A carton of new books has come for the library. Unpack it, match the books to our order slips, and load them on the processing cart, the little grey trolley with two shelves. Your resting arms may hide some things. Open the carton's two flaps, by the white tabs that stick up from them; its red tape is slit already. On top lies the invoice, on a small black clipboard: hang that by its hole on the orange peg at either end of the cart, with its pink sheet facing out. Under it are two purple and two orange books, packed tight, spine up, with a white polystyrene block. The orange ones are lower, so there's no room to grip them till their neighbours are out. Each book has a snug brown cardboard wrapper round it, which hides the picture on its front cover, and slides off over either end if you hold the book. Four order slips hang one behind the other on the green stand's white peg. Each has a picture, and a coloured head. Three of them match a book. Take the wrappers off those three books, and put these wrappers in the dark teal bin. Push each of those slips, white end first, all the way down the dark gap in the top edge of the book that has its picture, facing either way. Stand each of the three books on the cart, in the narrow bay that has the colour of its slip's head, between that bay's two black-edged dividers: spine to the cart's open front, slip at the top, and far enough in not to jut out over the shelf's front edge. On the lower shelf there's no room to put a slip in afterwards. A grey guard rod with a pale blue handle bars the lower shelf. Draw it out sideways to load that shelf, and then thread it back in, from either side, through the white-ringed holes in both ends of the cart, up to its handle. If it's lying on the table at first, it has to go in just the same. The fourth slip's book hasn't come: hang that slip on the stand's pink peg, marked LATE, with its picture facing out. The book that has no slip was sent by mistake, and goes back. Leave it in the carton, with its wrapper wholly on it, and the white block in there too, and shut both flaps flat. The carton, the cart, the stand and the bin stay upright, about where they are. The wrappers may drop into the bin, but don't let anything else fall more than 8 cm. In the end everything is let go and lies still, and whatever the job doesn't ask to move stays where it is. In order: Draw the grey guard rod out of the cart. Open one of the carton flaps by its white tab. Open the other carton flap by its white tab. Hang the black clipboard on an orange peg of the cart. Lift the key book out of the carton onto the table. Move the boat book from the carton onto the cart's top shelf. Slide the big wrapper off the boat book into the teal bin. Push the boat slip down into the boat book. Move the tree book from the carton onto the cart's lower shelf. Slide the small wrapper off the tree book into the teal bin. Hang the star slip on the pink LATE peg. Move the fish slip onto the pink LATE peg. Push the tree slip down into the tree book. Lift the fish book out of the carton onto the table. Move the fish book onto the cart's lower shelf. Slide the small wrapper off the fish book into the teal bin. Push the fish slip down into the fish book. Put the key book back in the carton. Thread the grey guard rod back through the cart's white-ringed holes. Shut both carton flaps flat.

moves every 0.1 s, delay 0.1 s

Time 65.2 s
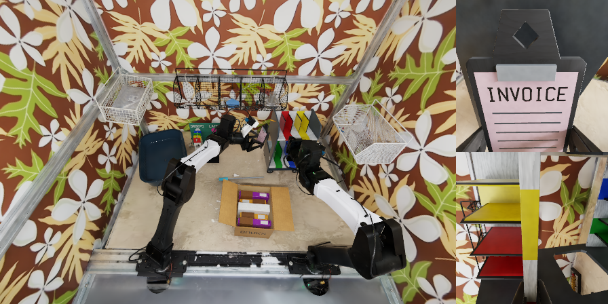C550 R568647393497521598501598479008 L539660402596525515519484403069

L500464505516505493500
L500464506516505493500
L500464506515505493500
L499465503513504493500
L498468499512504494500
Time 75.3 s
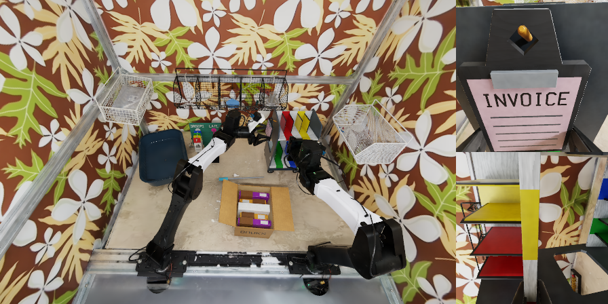C550 R569647393497521598501598479008 L547653407598513512512503401069

L498502499
L498502499
L501503499
L503503499500501501500
L505504500
L507504500500502500500
L509505500
L512505501502502499500
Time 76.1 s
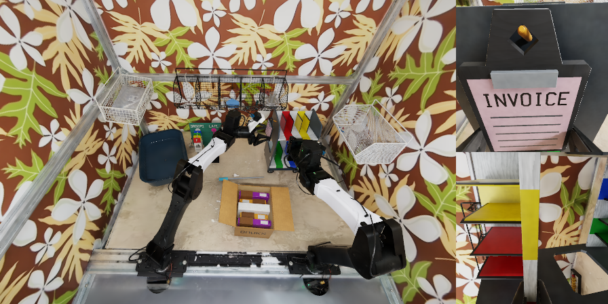C550 R569647393497521598501598479008 L547653407598513512511502401069

L511506501
L510505501
L509505501
L508505501
L508505500
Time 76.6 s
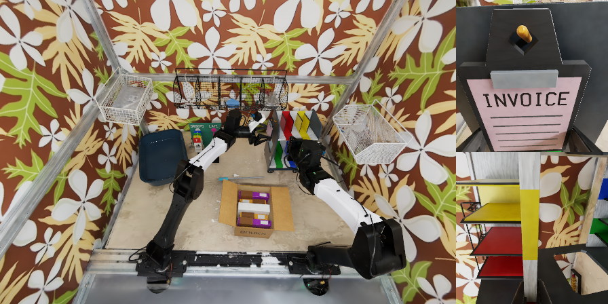C550 R569647393497521598501598479008 L548653407599513511510503401069

L507505500
L507505500
L505504500
L504504500
L502503499
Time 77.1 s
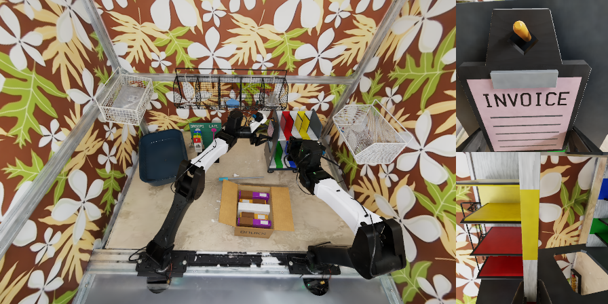C550 R569647393497521598501598479008 L550654407599512511510504401069

L501503499
L500502499
L500502499
L500502499
L500502499
L500502499
L500502499
L500502499
L500502499
R500500500500500500532 L500502499499501501523
R500500500500500500532 L500502499499501501523
R501500500500500500520 L499499501500500500515
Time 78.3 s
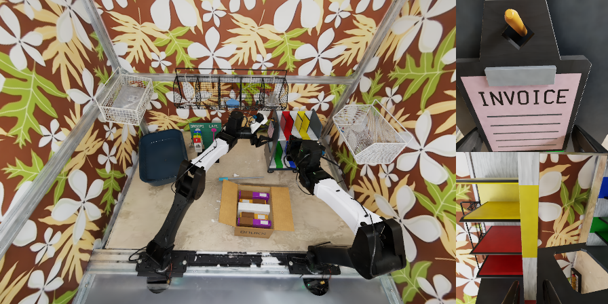C550 R568647393497521598500598479029 L551657406599514509509503400083

R504500500 L495487505503498498500
R504500500 L494478506505497497500
R504500500 L494477506505497497500
R503500500 L495478505505498497500
R502500500 L496478504505498497500
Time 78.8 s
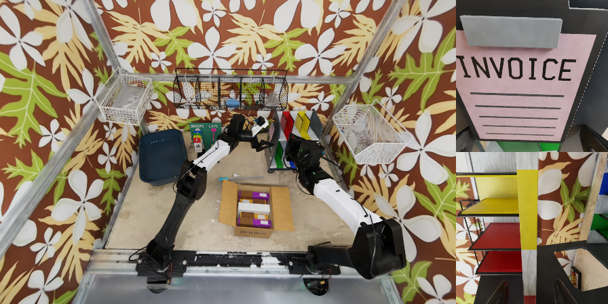C550 R568647393496521598500598479039 L552661406598516507507499400091

R503501491 L490473502505498497500
R503503482500501499500 L483469500504499497500
R503505470 L472461499505499497500
R502506462499501499500 L464455498505498498500
R501505470 L469462498505499498500
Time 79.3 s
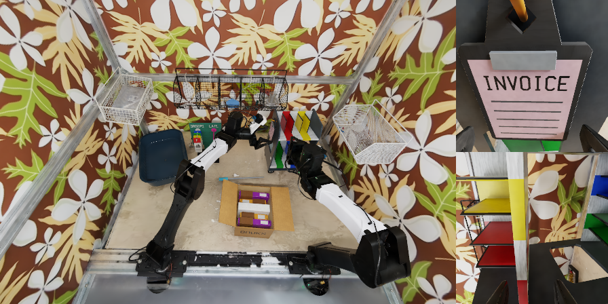C550 R569648388496521598500598479039 L548655407599514509509502400091

R497508477496497493500 L470475486509496500500
R494514484492494487500 L471491474512493502500
R493518486491493486500 L476500473512493503500
R491516485491491485500 L475490476517491502500
R490512484492490484500 L474486477519490502500
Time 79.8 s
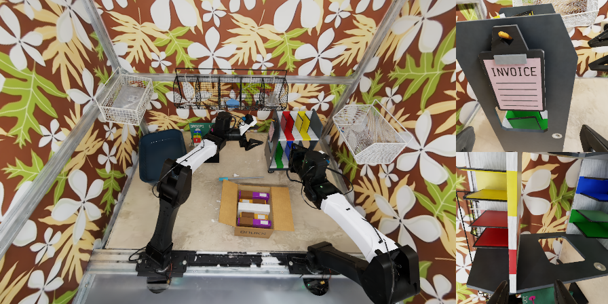C550 R568650380494526596509596475039 L536650400597515517516510402091

R489510484493489483500 L470492472518488504500
R488507484494488483500 L469491472518488504500
R488505484494487483500 L468492472519487505500
R489502485495488484500 L471494475517488505500
R489501485496487484500 L470497475517488506496
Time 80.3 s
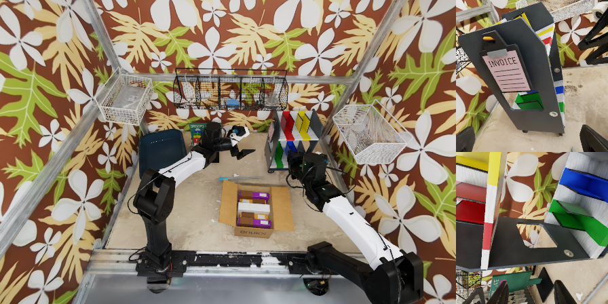C550 R565655374488537592530590467039 L524648388593516532527529408091

R489501485496487484500 L469499475516488506500
R489502485496487485500 L470501475515488506500
R489502485496487485500 L470501474514488507500
R489502485496487485500 L469500474514487507500
R490501485496487485500 L471502473513488508500
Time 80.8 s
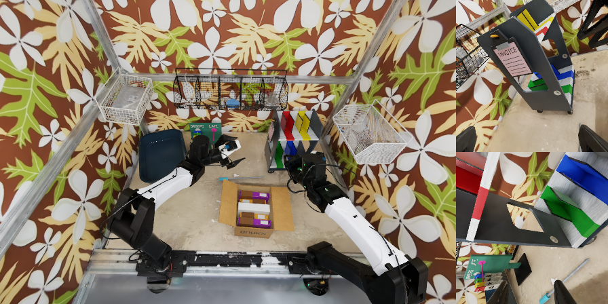C550 R562657370483545587548582467039 L513648378587515546536545418088

R490501485497486485500 L470504472513488508500
R490502484497486485500 L469506473512487509500
R490502484497486486500 L469509473510487509500
R490501484497486486500 L469509473510487510500
R491500485497486486500 L468512472508487511500
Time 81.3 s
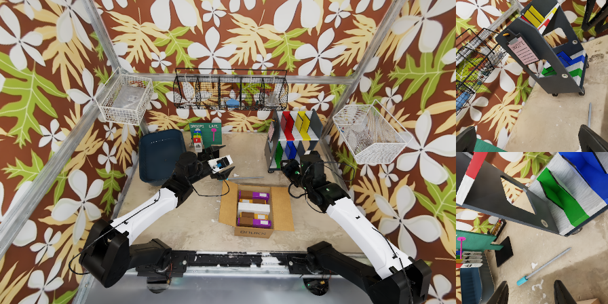C550 R559660364478555581567569471039 L500645364577511562543563435088

R491501485498486486500 L468517473507487512500
R490501485498485486500 L468519473506487512500
R490502485498485486500 L467520473505486513500
R491501486498486487500 L468521473504487513500
R491502486498485487500 L468520472504487513500
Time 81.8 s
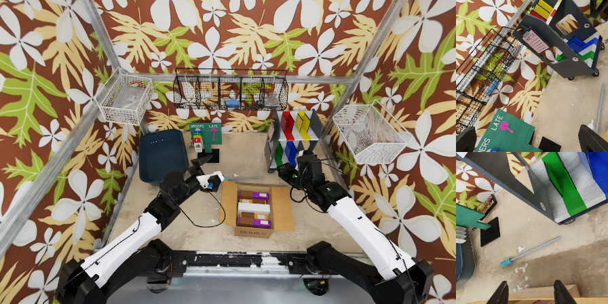C550 R555662359475562574581556481039 L488643351567506574545576453088

R491504485497485487500 L468522472503486513500
R491505485497485487500 L470524474502487513500
R490506483496482485500 L478525486499489512500
R489509481495480483500 L486526499496491510500
R488510480494478482500 L494528506494494509500
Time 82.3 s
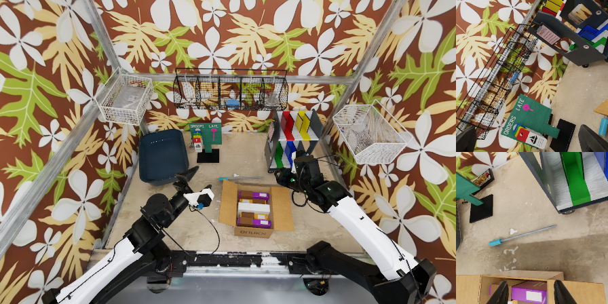C550 R553663354472568568590544493039 L478641338559500581545583468088

R488511479494477482500 L497524505494496507500
R489511479495477482500 L499521503495498506500
R489511478495476482500 L500519503496499505500
R490511478495476482500 L501516502496499504500
R490510478495476483500 L501510501498500502500
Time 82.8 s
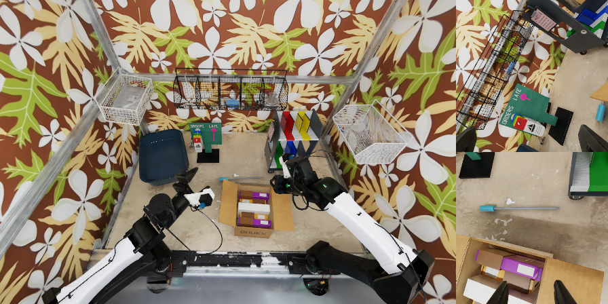C550 R548667347471579554596523518039 L476646339554507584541585467088

R490511478495476483500 L501503500
R490511478495475484500
R491511478495475484500 L500498500
R492510478495475485500 L500497500
R491509477495475485500 L500497500
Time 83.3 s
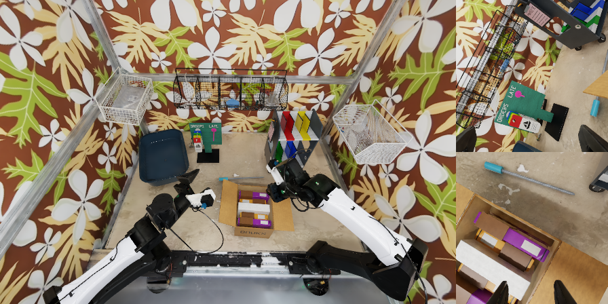C550 R544671339473587541589507545039 L476648340554509584539585465088

R491509477494475485500 L501497499
R491510477494475486500 L501497499
R492511477494475486500 L500496500
R492511477494474486500 L500496500
R492510477493474487500 L500497500
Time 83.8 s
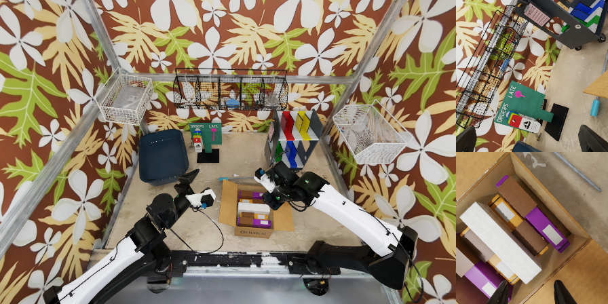C550 R540674333477593529574498567039 L476648340554509584539585465088

R492510477493474487500 L500497499
R493510476493474488500
R493510475492473488500
R493510475492473488500
R496507481493481491500
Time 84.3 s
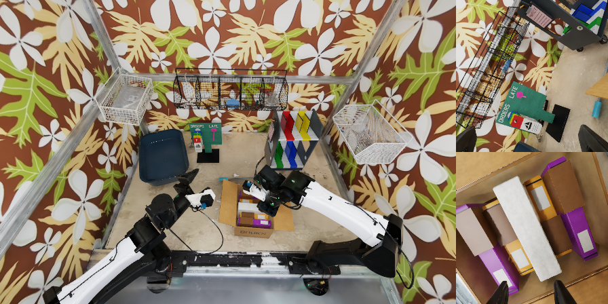C550 R535678325484597515546494589039 L476648340554508584540585466088

R497506481494482492500
R498505483494484492500
R497505482494484492500
R499505486494488494500
R500505487494489494500
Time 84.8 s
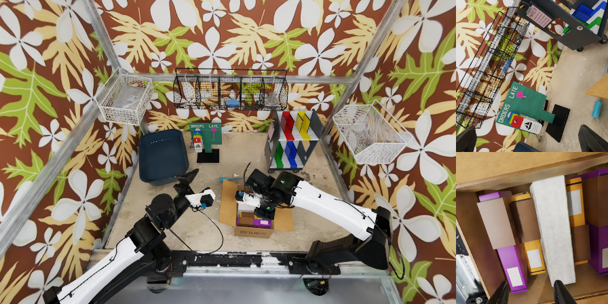C550 R532680321489599509527495596039 L476648340554508584540585466088

R500504487495490495500
R498504486495489494500
R498505485494488494500
R499505486494489494500
R501504489495492495500
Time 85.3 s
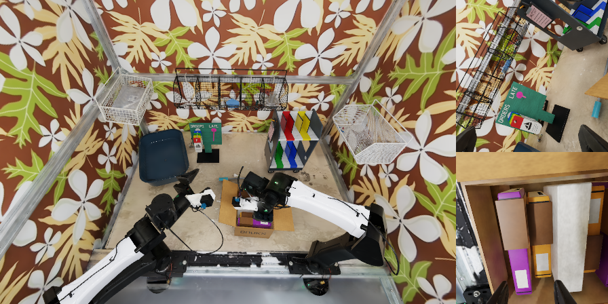C550 R530681318492600505516497599039 L476648340554508584540585466088

R503502490496495496500
R503501492496497496500
R503500492496498496500
R503501492496498497500
R503501492497498497500
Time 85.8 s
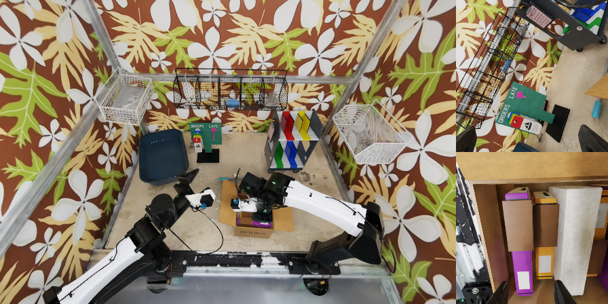C550 R530682318494600503511498599039 L476648340554508584540585466088

R503501493497498497500
R503501495498499498500
R502501498
hold
hold
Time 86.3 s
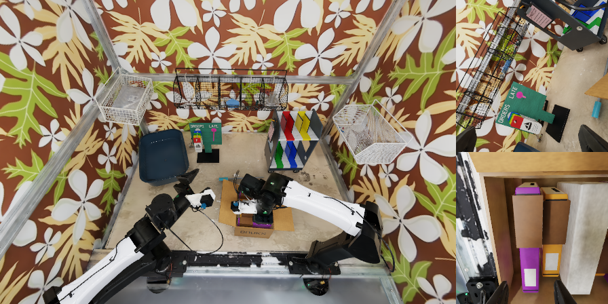C550 R530682316496600500509501600039 L476648340554508584540585466088

hold
R500505501
R500511501501499501500
R501516501
R501519501
R499516503
R498514504502500502500
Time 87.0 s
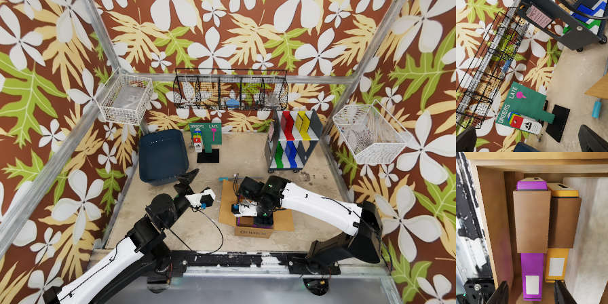C550 R531687315498600498508502600039 L476648340554508584540585466088

R497513504502500502500
R497513503
R498513503
R498513503
R498512503
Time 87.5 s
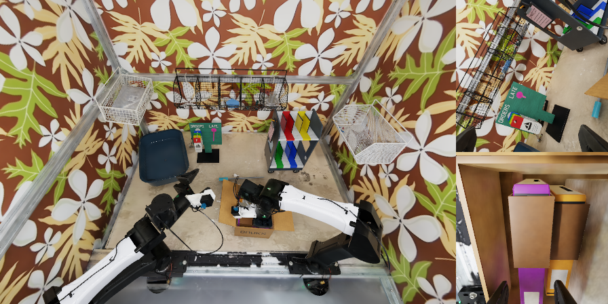C550 R531691315498600499507501600039 L476648340554508584540585466088

R499512503
R500512502
R500512502
R500509502
R499506502
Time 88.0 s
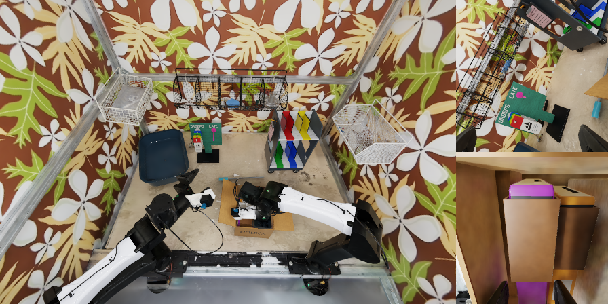C550 R531694315497600499507501600039 L476648340554508584540585466088

R500505502
R500505502
R500504502
R501504501
R501503501
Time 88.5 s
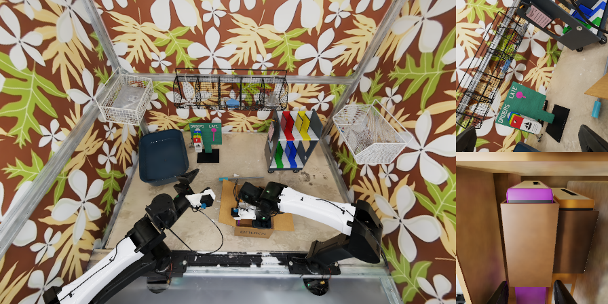C550 R531695315496600500507501600039 L476648339554508584540585466088

R501503501
hold
hold
hold
hold
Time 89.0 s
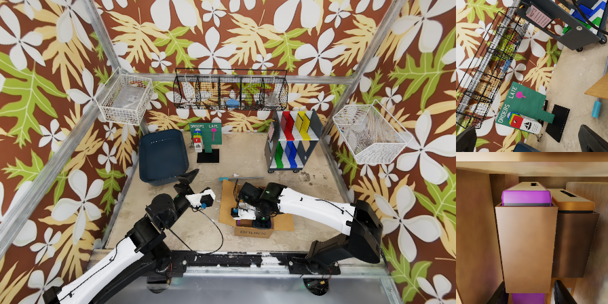C550 R531695315496600500507500600039 L476648339554508584540585466088

R501499499500500499460
R501500499500500499460
R501499500500500499479
R501499500500500499479
R501499500500500499479
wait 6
R501494499
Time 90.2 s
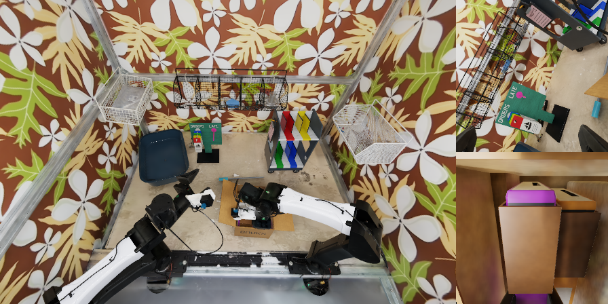C550 R531695315496600500507500600022 L476648339554508584540585466088

R502488499
R500483500500500500490
R500480500
R500476499
R501475499
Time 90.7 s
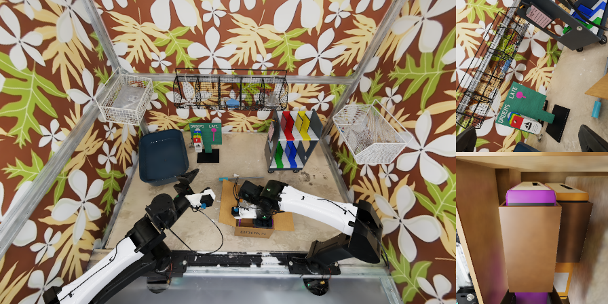C550 R532691315499600499507501600022 L476648339554508584540585466088

R501471499500500500490
R502468498
R502461498
R503457497500500502490
R503467497
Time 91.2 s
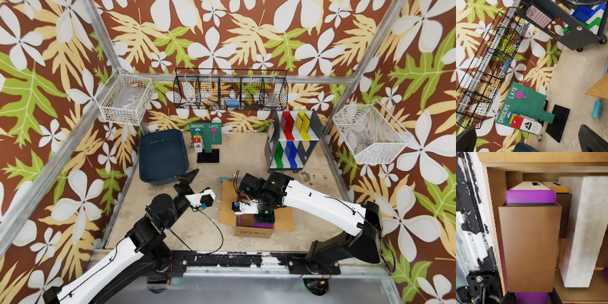C550 R532679315499600500507500600022 L476648339554508584540585466088

R503467496502500505490
R503464495504499508490
R503455495506499512490
R497460503507494518490
R489469511508489522490
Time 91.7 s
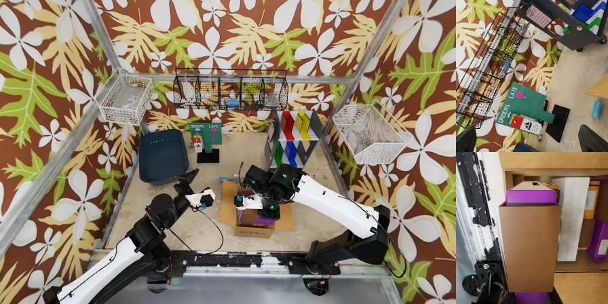C550 R533666315493600503507498600022 L476648339554508584540585466088

R482480519508485524490
R476483525510483527490
R472484526513480529490
R471481525515478529490
R469478526518478529490
